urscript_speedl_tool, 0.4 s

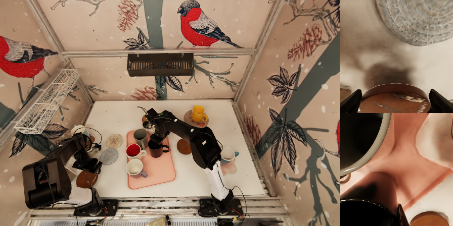R -75 791 457, -14 98 11, 57 0 82, 7. L -444 835 295, -3 99 -16, 97 -1 -25, 91. Camera 877, -1 76 65, 100 1 0

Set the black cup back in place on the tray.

speedl(in_tool([-0.001, -0.001, -0.003, 0.00, 0.00, 0.00]), a=5) # right
rq_move(255) # right
speedl(in_tool([0.078, 0.055, -0.081, -0.38, 0.19, -0.55]), a=5) # left
rq_move(13) # left
